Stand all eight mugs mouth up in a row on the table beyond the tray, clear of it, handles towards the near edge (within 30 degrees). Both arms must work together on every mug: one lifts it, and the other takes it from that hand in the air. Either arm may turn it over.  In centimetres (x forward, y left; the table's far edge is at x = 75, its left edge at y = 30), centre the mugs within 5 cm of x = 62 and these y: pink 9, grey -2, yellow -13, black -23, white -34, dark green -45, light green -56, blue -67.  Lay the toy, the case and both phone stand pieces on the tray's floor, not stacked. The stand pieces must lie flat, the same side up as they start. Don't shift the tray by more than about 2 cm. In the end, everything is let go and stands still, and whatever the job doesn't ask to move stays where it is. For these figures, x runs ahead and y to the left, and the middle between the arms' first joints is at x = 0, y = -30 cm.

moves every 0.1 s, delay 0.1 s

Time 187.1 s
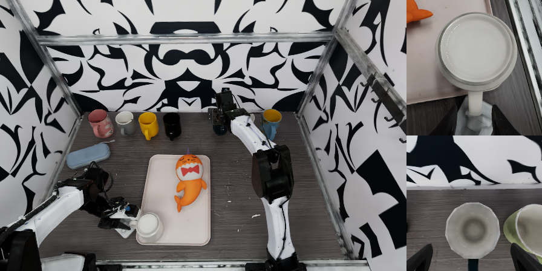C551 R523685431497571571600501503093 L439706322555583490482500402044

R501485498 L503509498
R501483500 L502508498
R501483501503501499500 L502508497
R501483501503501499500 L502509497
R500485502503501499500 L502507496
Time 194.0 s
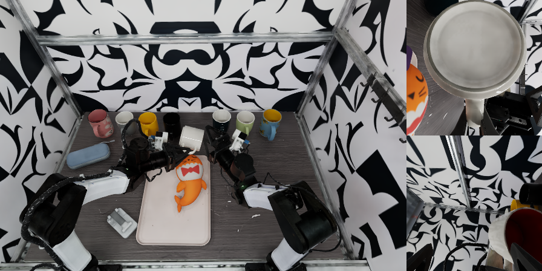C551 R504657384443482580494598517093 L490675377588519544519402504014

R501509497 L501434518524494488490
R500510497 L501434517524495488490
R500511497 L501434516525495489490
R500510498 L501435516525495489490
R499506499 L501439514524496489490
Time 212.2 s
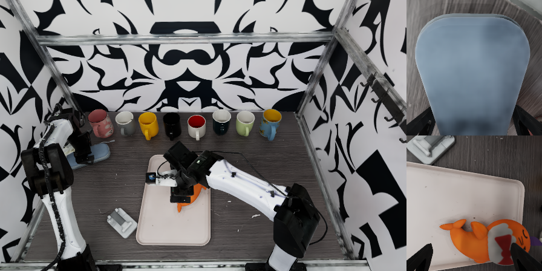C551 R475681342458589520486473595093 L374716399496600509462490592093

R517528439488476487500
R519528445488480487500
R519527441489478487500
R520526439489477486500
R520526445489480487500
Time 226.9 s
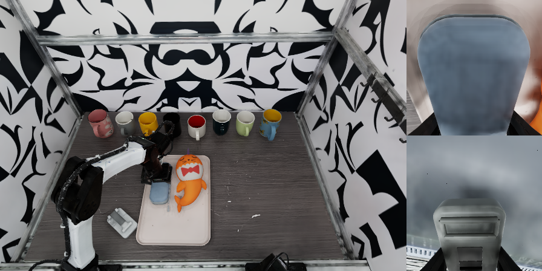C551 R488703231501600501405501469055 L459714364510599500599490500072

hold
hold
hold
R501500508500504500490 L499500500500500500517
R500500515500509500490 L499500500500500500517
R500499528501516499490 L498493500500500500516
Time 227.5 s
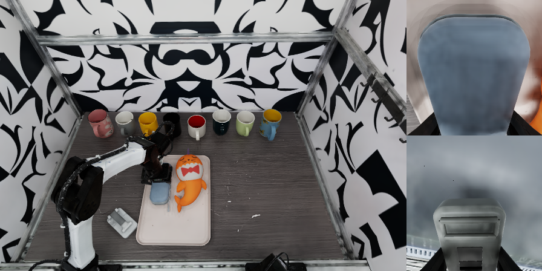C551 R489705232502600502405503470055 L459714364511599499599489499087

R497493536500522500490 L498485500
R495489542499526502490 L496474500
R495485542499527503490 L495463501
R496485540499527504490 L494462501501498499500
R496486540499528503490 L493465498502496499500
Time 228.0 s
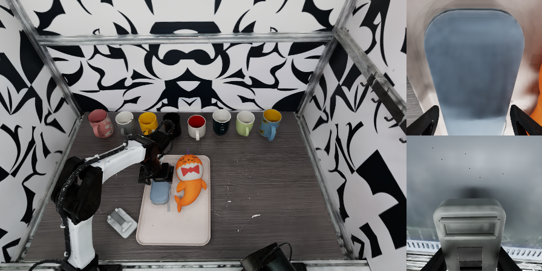C551 R488706247505600503400505499055 L459711363510599497600490499088

R498489541500528502490 L487470491501492500500
R498489541500528502490 L484473487501488501500
R499489541500527502490 L479478483500485502500
R500489541500527503490 L477483480499483502500
R501489541500527503490 L475486480499481503500
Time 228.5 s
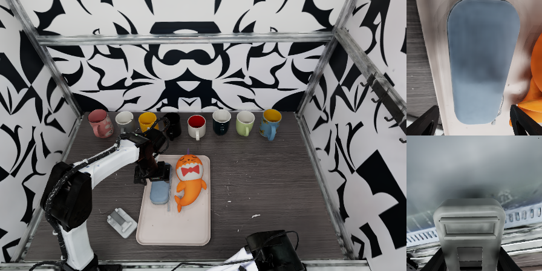C551 R487705264507600502406506534055 L455704358510599497599490507088

R501489541501527503490 L475486481500480503500
R500490541501527503490 L475486482500480503500
R500490541501527503490 L475487483501480503500
R501491541501527503490 L475488482501480504500
R501491541501527503490 L475489481501480504500
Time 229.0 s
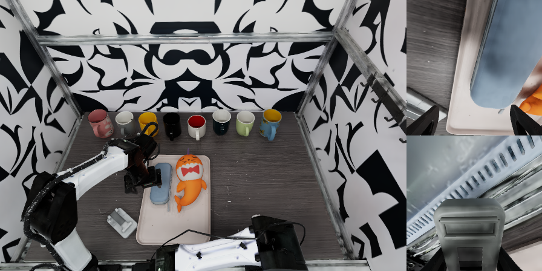C551 R487705281507600502423505564055 L448703350508600497596493527088

R501491540501527503490 L475489482501480504500
R501491540501527504490 L475490482501480504500
R500492540501527504490 L474491482500480504500
R500493540501527504490 L474492481500480504500
R498493540501527504490 L474492480500480505500
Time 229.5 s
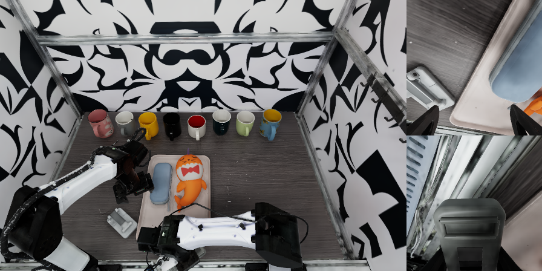C551 R488705297507600500450503586055 L441701342507600497589495545088

R497494540501526504490 L475492479500480505500
R495496540501526505490 L475492479500481505500
R493498541501527505490 L474493479500480505500
R493501541501527505490 L474493479500480505500
R492502540501526505490 L474494478500480505500
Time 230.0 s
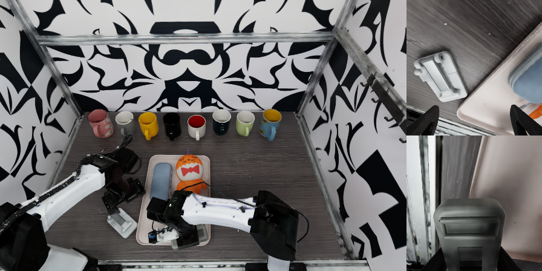C551 R489706313506600500482502598055 L434700334504600498579498562088

R491500527501519505490 L480495484500485504500
R491506518501513505490 L480495484500485504500
R491510511501508505490 L481496486500486504500
R492513509500506504490 L481496485500486505500
R496516505500504503490 L483496488500489504500
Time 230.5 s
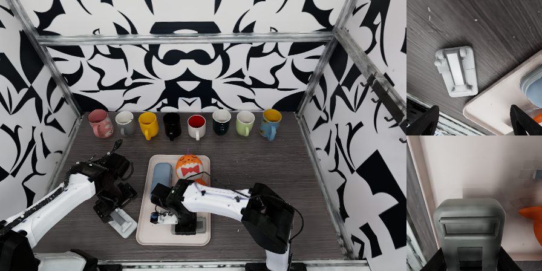C551 R488710320503600500498500600055 L430699329503600499569498573088

R498515504499504502490 L486496490499491504500
R498512503500503503490 L487497492499492504500
R496510504500503503490 L488497493499493504500
R497509504500502503490 L489497493500494504500
R497509503499502502490 L489497493500494503500
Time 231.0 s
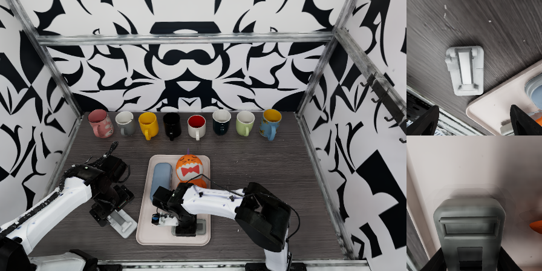C551 R488715320503600501499499600055 L428699328502600499565499576088

R498509503 L489497493500494503500
R498507503 L489497494500494503500
R498504502 L490497495500495503500
R498502502 L491497495500496503500
R499502502 L491497496500496503500
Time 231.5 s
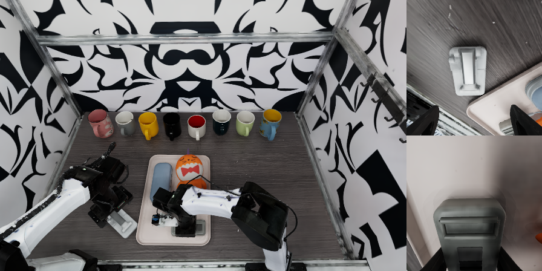C551 R487717321502600501499499600055 L427699327502600500563499577088

R500501502 L491497496499496503500
L493498496499497503500
L495499497499498502500
L498499499
hold
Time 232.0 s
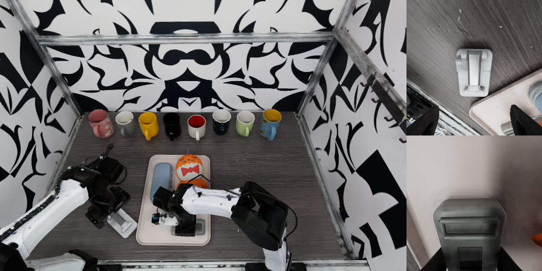C551 R487717321501600500500500600055 L425698326500600499561501580088

hold
hold
hold
R500501499500500500515 L501503501
R500501499500500500515 L501507501
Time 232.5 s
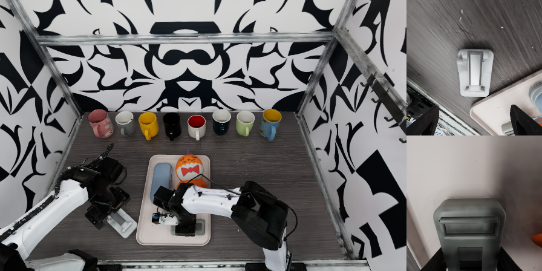C551 R487717321501600500501500600055 L425698326499600499560501580088

R500488499500500500513 L501513500
R499475500 L501519500
R502463500 L503521502501501500500
R504454501 L504522504
R517453501 L504520505
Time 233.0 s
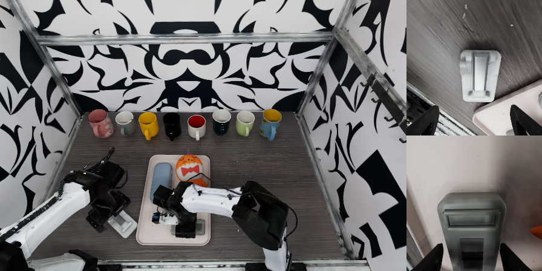C551 R488713321503600499501501600068 L425704324499600497560503580088

R530456501 L504519505
R536462501 L504517505502502499500
R542469498 L504516505
R544474496499496499500 L504516504
R545475496499496499500 L505517504
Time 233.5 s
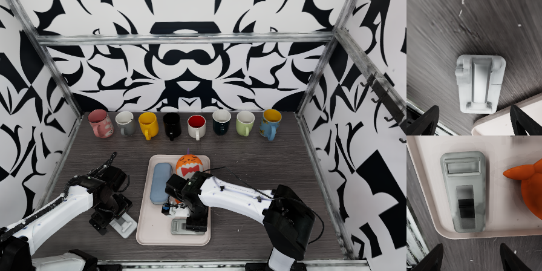C551 R501701322501600500505500600068 L425710324499600498560502580088

R544475496499495500500 L505517503
R540477495500495500500 L505516503
R535480494500495500500 L505513503
R530483494500495500500 L505511503
R523487495500495500500 L504509503
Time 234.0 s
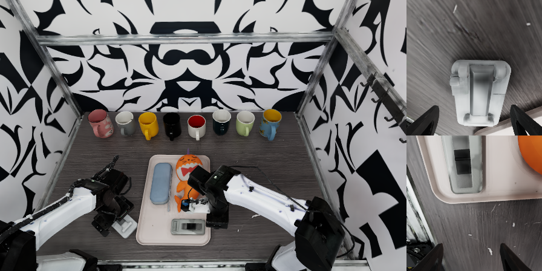C551 R515694323501600500505500600068 L425714324499600498560502580088

R520489495500495500500 L504509502
R516490495500495500500 L504508501
R515490496500496500500 L504508501
R513490496500496500500 L504507500500503500500
R513491496500497500500 L503507500
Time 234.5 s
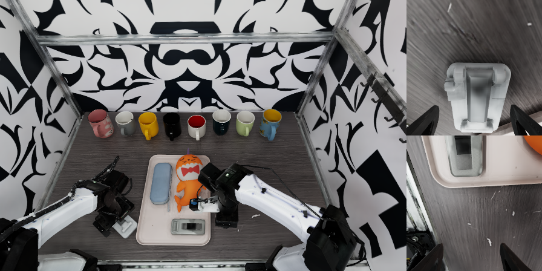C551 R521692323501600499504501600068 L425716325499600499560501580088

R513491495500497500500 L503507500
R513491495500497500500 L503507500
R510491496501497500500 L503506500
R507493496501497500500 L503506500
R505494496501497500500 L502505500
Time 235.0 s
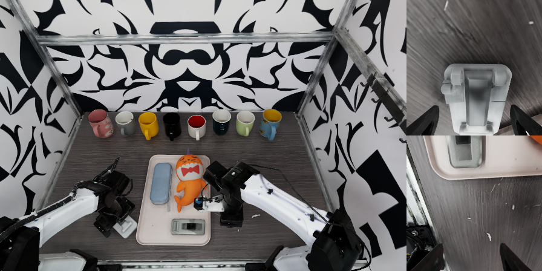C551 R524691322501600499504501600068 L425717325499600499561501579088

R504495496500497500500 L502505500
R504495497501497500500 L502504499
R504495497501497500500 L502504499
R503495498 L502504499
R503497498 L502502500
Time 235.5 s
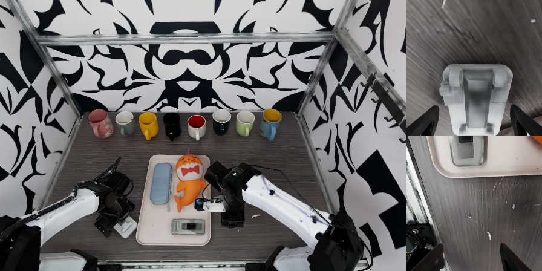C551 R524690322501600500502500600068 L426718325499600499561501579088

hold
hold
hold
hold
L500500500500500500460
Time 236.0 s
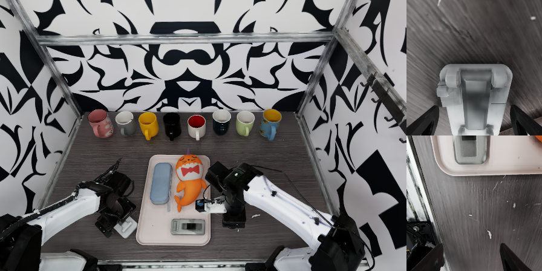C551 R525690321501600499501501600068 L426718325499600499562501578088

L500500500500500500460
L500500500500500500460
L500500500500500500460
L500500500500500500460
L500500500500500500460
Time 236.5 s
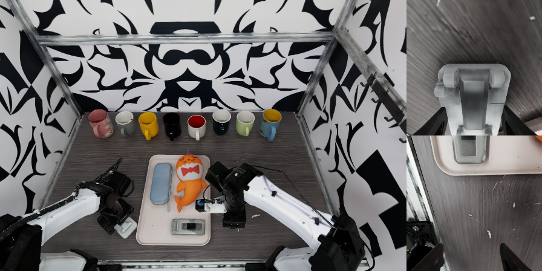C551 R525690321501600500501500600068 L426718325499600499562501578066

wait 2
L500492500
L500484500
L500470500
L501457503
L501455504
L500461500
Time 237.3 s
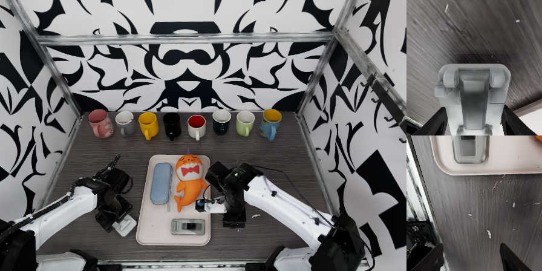C551 R525690321501600500501500600068 L427709326500600501562499578066

L498476495
L498486494
L498490497
L500491500
L500491502
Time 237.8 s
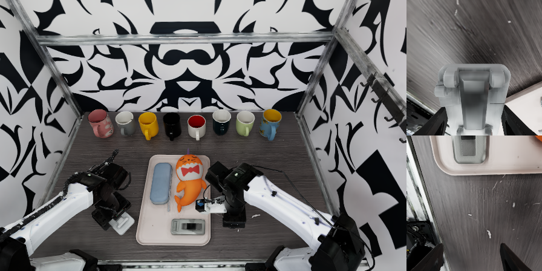C551 R525690321501600500501500600068 L426705324499600497562503578066

L501491504
L501492504
L501495503
L500498501
hold
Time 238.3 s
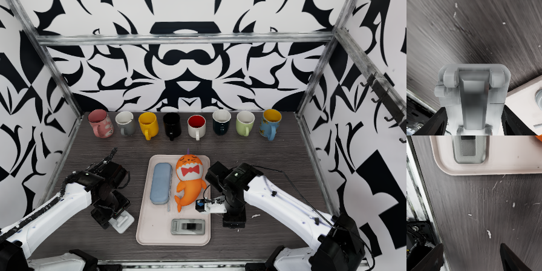C551 R525690321501600500501500600068 L426703325499600499562501578066

hold
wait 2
L505499500500504500490
L509499499500508500490
L517498497500516499490
L522499495499521499490
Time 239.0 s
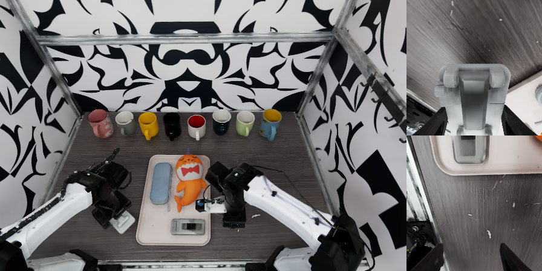C551 R525690321501600500501500600068 L429703325500600500567500574066

L525500494499524499490
L527501493498525500490
L527503493497525500490
L528503494498526500490
L528504494498526500490
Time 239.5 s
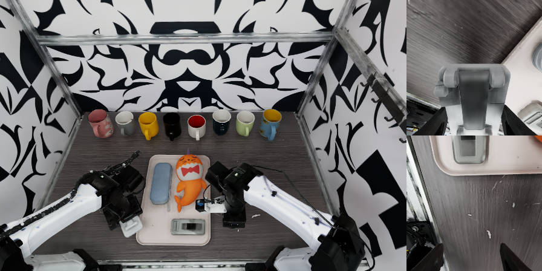C551 R525690321501600500501500600068 L439702322499600500588501548066

L529504495498526500490
L531505497499526500490
L532506498499526499490
L532508505500525499490
L532511513500524499490
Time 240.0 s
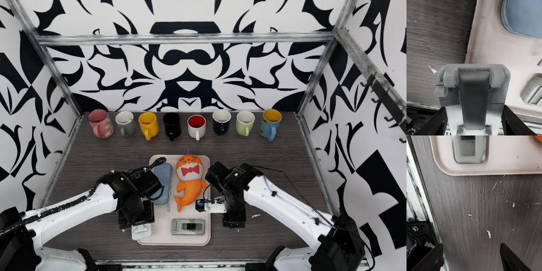C551 R525690321501600500501500600068 L450703320497600499599503515066

L525519514501518499490
L518524511501512498490
L510525506501507498490
L505525503500504499490
L501525500499503500490
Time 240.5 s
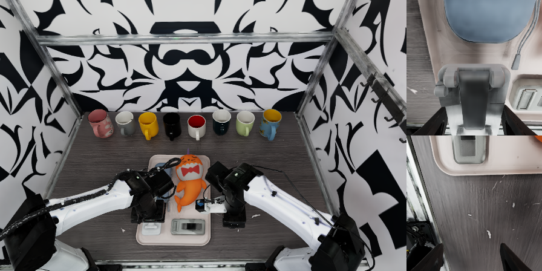C551 R525690321501600500501500600068 L457708325499600500600501501066

L500523499
L500521498
L500520498
L499520498
L499520498
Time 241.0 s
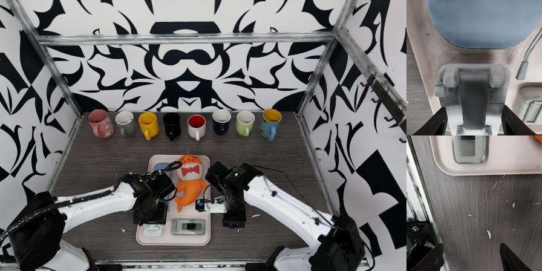C551 R525690321501600500501500600068 L457713325499600501600501499066

L498517497
L498514497
L498511497
L498511497
L497511496
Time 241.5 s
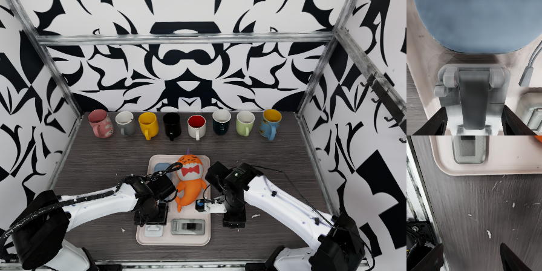C551 R525690321501600500501500600068 L457714325500600501600500499066

L497511496
L497509496
L499505498
hold
hold
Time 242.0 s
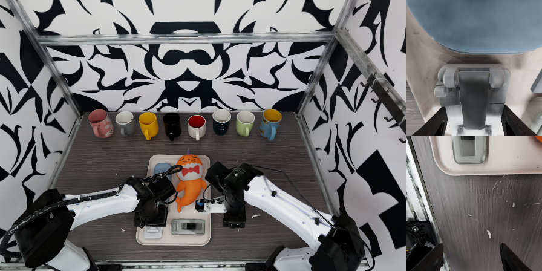C551 R525690321501600500501500600068 L456717325499600500600501499066

hold
hold
hold
hold
hold
L499500499500500501514
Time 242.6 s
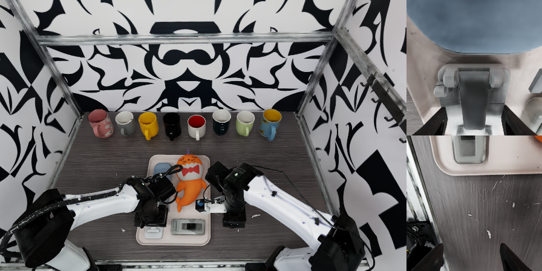C551 R525690321501600500501500600068 L457717324499600500600501499066

L499500499500500501513
L499500500500500501512
hold
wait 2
L499488500
L499476500
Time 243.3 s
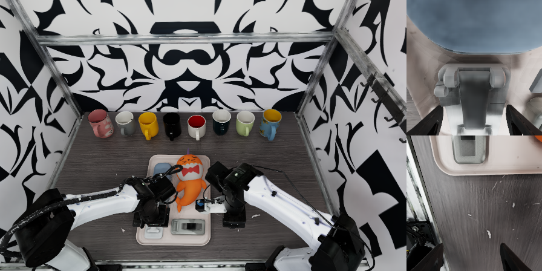C551 R525690321501600500501500600068 L456717324499600499600501499078

L498465502
L497457503
L481456503
L465459500500500499500
L454465500
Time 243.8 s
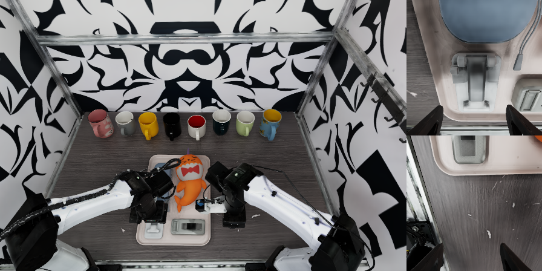C551 R525690321501600500501500600068 L453705325499600499600501500078

L454469498
L459475496499504500500
L462478495499505500500
L466481495500505500500
L470483495500504500500
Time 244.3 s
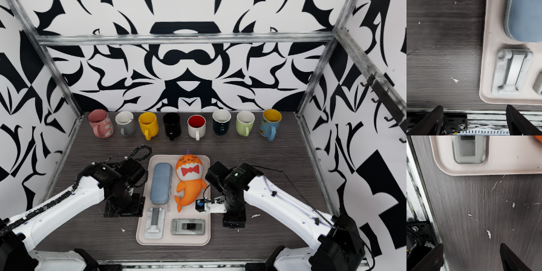C551 R525690321501600500501500600068 L436696325499600498600501502078

L475485496500504500500
L481488497501503500500
L485489498501503500500
L488489500502503499500
L489489501503502499500
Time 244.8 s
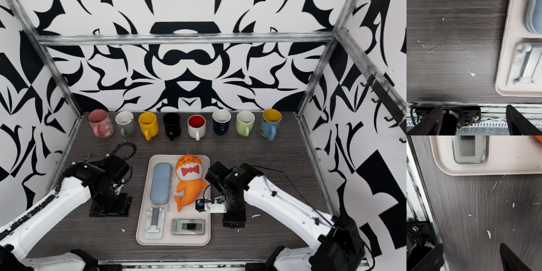C551 R525690321501600500501500600068 L428693323498600496600502500078

L491489502503502499500
L492489502504502499500
L491489503504501499500
L491489504504501499500
L494490504504501499500
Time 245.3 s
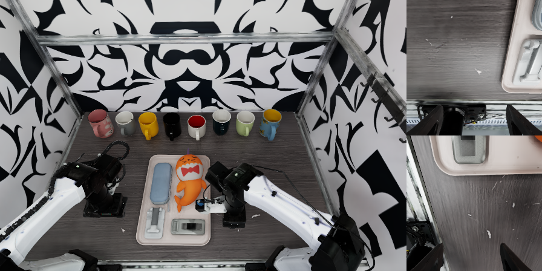C551 R525690321501600500501500600068 L424692323498600496600502499078

L497491504504501499500
L499491505504501499500
L500491505504500499500
L500491505504500499500
L500492505504500499500
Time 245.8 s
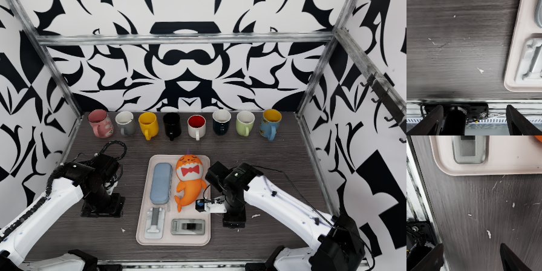C551 R525690321501600500501500600068 L424691323499600496600501498078

L500493504504500499500
L499496503
L499498502
hold
hold
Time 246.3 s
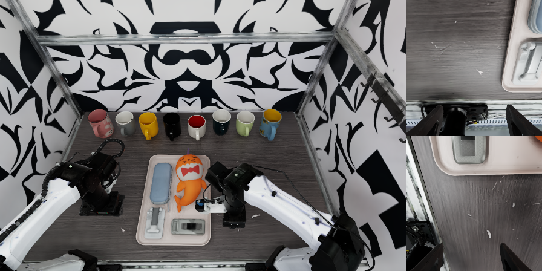C551 R525690321501600500501500600068 L424689324500600499600500498078

hold
hold
hold
hold
hold
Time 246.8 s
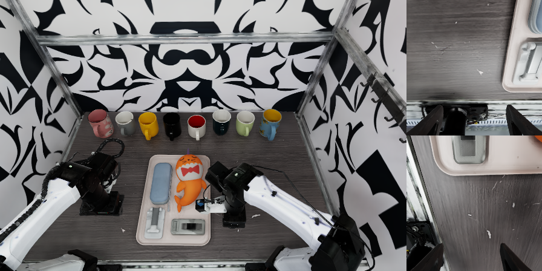C551 R525690321501600500501500600068 L424689324499600499600501498078

hold
hold
hold
hold
hold
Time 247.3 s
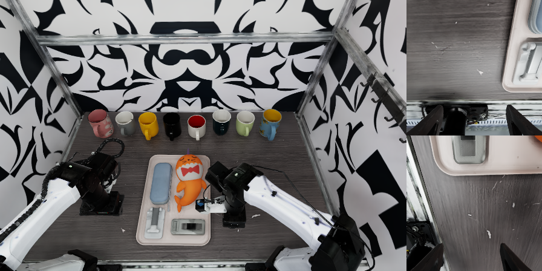C551 R525690321501600500501500600068 L424689324499600499600501498078

hold
hold
hold
hold
hold
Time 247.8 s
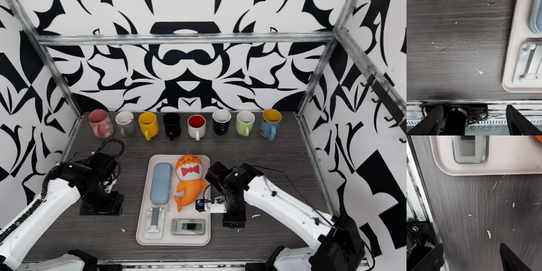C551 R525690321501600500501500600068 L424689324499600499600501498078

done
